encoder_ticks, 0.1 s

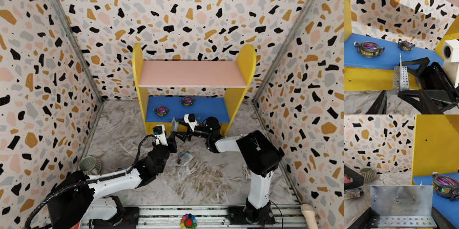R joints 28 113 54 59 -49 1, 370 35 194, 22 98 0, 98 -22 -1, 75. L joints -53 74 32 32 -37 -26, 307 68 231, 96 -26 -14, -20 -92 34, 41. Camera -116 65 880, 64 -1 -77, -1 -100 1
2363,3339,2665,2723,1485,2056,75,1447,2890,2413,2412,1625,1753,41

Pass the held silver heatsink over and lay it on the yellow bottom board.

2359,3333,2671,2715,1482,2061,68,1452,2899,2424,2410,1627,1755,40
